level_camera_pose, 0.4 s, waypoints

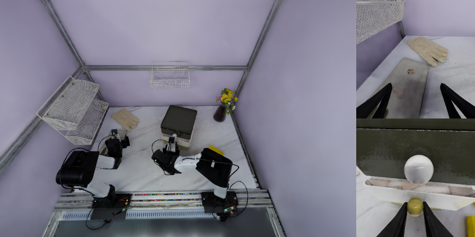R -22 786 425, 17 31 93, 99 -3 -17, 29. L -413 816 486, -32 37 87, 95 11 30, 95. Camera 891, 1 77 63, 100 -1 0
R495696356517531593599497483029 L397704372468537587595511530095

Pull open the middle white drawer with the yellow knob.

R492699331521547586598496479018
